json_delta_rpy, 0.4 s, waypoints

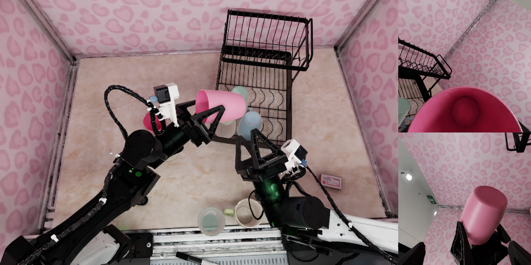R 218 -62 346, 90 34 27, 22 18 -96, 90. L 301 15 353, 59 -79 16, -65 -35 67, 77. Camera 27 52 860, 38 -1 -93, -4 -100 -1

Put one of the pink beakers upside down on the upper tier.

{"right": {"position": {"x": -5.4, "y": 4.7, "z": -6.2}, "rotation": {"roll": 2.6, "pitch": 0.3, "yaw": 1.8}, "grip": 1.00}, "left": {"position": {"x": -21.6, "y": 10.6, "z": 22.3}, "rotation": {"roll": -5.7, "pitch": -3.4, "yaw": 0.7}, "grip": 0.40}}
